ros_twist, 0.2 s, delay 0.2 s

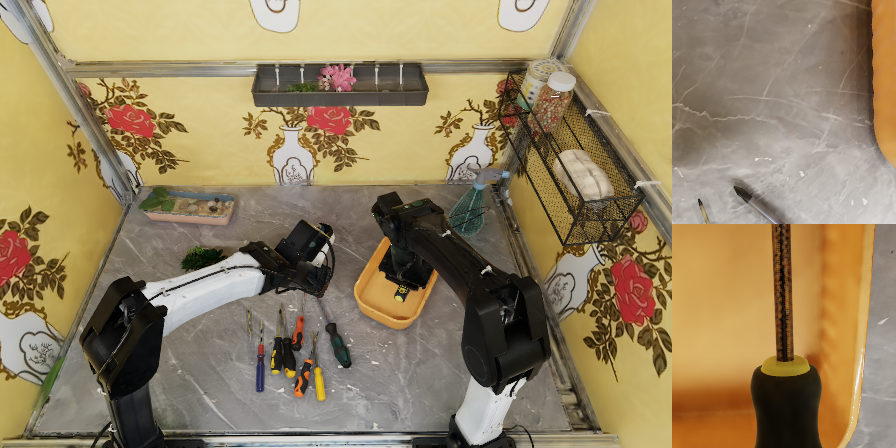R 317 -214 134, 7 -14 -99, -50 -86 8, 25. L 346 -21 112, 41 -33 -85, -48 -87 10, 31. Camera -130 -63 889, 63 0 -77, -1 -100 -1

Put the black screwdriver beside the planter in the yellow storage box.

right_twist: {linear: {x: 0.006, y: -0.001, z: -0.136}, angular: {x: -0.03, y: 0.02, z: 0.00}}
right_gripper: {position: 0.000}
left_twist: {linear: {x: -0.051, y: 0.136, z: 0.009}, angular: {x: 0.00, y: 0.00, z: 0.00}}
left_gripper: {position: 0.032}
